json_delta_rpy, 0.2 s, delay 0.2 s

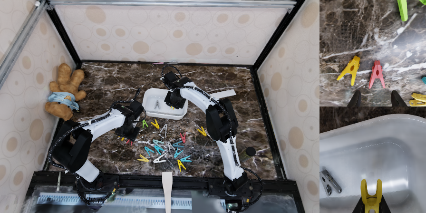R 407 -45 52, 17 7 -98, -34 -93 -12, 20. L 217 175 50, -1 3 -100, -34 -94 -2, 39. Camera -126 17 961, 50 1 -87, 3 -100 0

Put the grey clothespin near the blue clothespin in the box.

{"right": {"position": {"x": 0.1, "y": 0.0, "z": 0.4}, "rotation": {"roll": 0.1, "pitch": -0.2, "yaw": 0.0}, "grip": 0.00}, "left": {"position": {"x": -0.3, "y": -0.4, "z": 0.0}, "rotation": {"roll": 0.1, "pitch": 0.1, "yaw": 0.3}, "grip": 0.44}}
